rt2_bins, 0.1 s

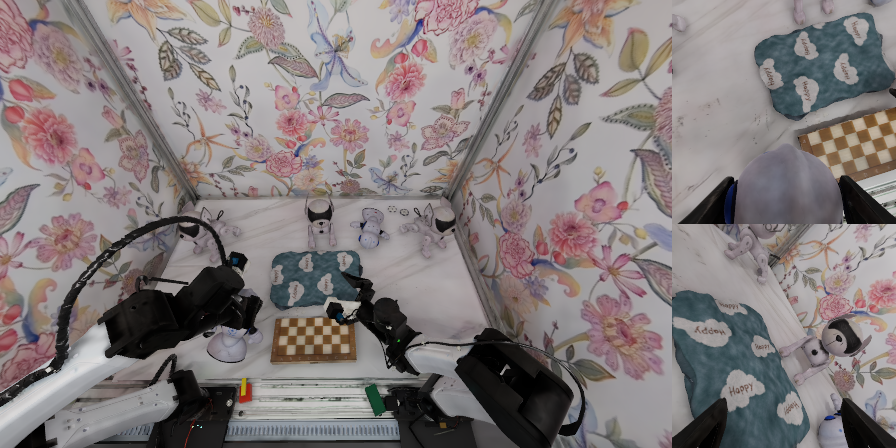R 262 -67 129, 73 66 -18, 55 -41 73, 86. L 186 163 225, 54 -14 -83, -25 -97 1, 77. Camera -52 -59 796, 64 0 -77, 0 -100 0

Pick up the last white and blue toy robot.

0 139 117 122 142 145 110 3 123 120 131 123 110 124 160
